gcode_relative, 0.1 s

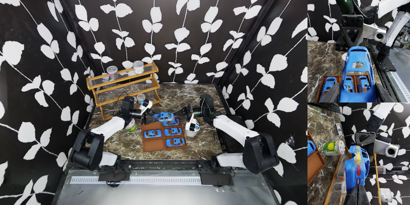R 238 -59 245, -4 99 -14, 15 15 98, 2. L 229 53 233, -8 -99 -11, -98 6 17, 50. Camera -158 75 873, 61 0 -79, 1 -100 1

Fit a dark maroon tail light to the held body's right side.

T1 G91 G1 X-0.6 Y-0.9 Z-0.2 A0.0 B-0.3 C0.1 S24.3
T2 G91 G1 X-0.2 Y-0.3 Z-1.3 A0.1 B0.1 C0.0 S7.0
